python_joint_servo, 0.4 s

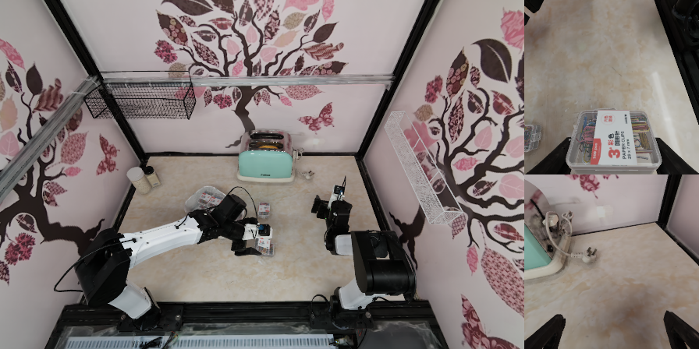R joints -1 89 22 46 6 8, 391 -327 111, 93 -12 -35, -16 -98 -8, 93. L joints -47 93 60 -23 29 42, 205 -45 135, -1 -68 -73, -99 13 -10, 68. Camera -129 -60 899, 64 0 -77, -1 -100 -1
right.servo_j([-0.016, 1.550, 0.383, 0.801, 0.111, 0.135])
right.gripper.move(0.093)
left.servo_j([-0.828, 1.618, 1.055, -0.401, 0.498, 0.737])
left.gripper.move(0.068)

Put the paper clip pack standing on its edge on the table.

left.servo_j([-1.094, 1.769, 0.670, 0.689, 0.412, 0.120])
left.gripper.move(0.056)
